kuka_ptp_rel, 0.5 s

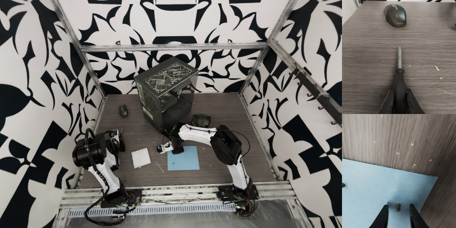R joints 52 124 89 -56 0 -50, 251 10 20, 0 0 -100, 98 20 0, 30. L joints 21 110 15 68 17 9, 346 374 13, 88 -1 -48, 0 -100 1, 19. Camera -105 68 887, 60 -4 -80, -5 -100 1

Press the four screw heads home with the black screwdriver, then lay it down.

R: PTP_REL {A1 -0.14, A2 0.05, A3 0.01, A4 -0.02, A5 -0.04, A6 -0.17}
R: GRIP(0.0)
L: PTP_REL {A1 0.00, A2 -0.01, A3 0.00, A4 0.00, A5 0.09, A6 0.00}
L: GRIP(44.9)
